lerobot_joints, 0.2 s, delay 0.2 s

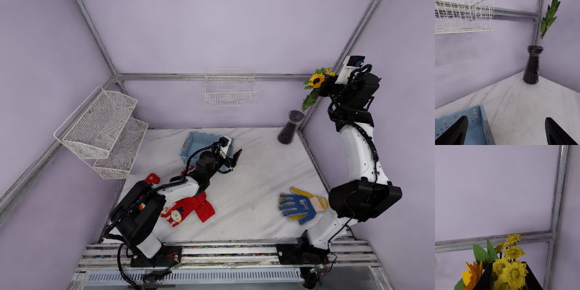R joints -14 105 117 -8 -8 4, 551 -405 487, 99 -9 6, -8 -99 -6, 28. L joints -39 98 53 45 1 1, 396 -22 233, 76 -65 -2, -65 -76 0, 81. Camera -55 57 795, 63 -1 -77, -2 -100 1
{"right_j1.pos": -14.0, "right_j2.pos": 105.4, "right_j3.pos": 117.1, "right_j4.pos": -8.2, "right_j5.pos": -8.4, "right_j6.pos": 4.1, "right_grip.pos": 30, "left_j1.pos": -39.2, "left_j2.pos": 98.2, "left_j3.pos": 52.6, "left_j4.pos": 44.9, "left_j5.pos": 1.3, "left_j6.pos": 1.0, "left_grip.pos": 89}

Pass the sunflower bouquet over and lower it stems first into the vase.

{"right_j1.pos": -13.5, "right_j2.pos": 107.9, "right_j3.pos": 113.9, "right_j4.pos": -4.3, "right_j5.pos": -7.9, "right_j6.pos": 4.6, "right_grip.pos": 19, "left_j1.pos": -39.2, "left_j2.pos": 98.2, "left_j3.pos": 52.6, "left_j4.pos": 44.9, "left_j5.pos": 1.3, "left_j6.pos": 1.0, "left_grip.pos": 90}
